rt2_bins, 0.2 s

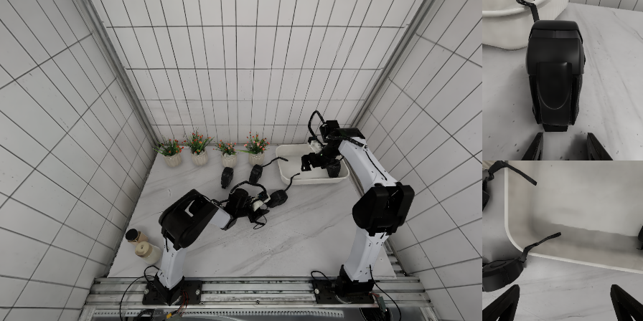R 437 -264 165, 21 11 -97, 19 -98 -7, 93. L 319 -52 13, 32 -82 -47, -93 -36 1, 39. Camera -53 61 796, 65 0 -76, 0 -100 0

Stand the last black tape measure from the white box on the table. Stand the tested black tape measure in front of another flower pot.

0 145 99 124 126 120 118 26 126 131 145 137 131 127 85
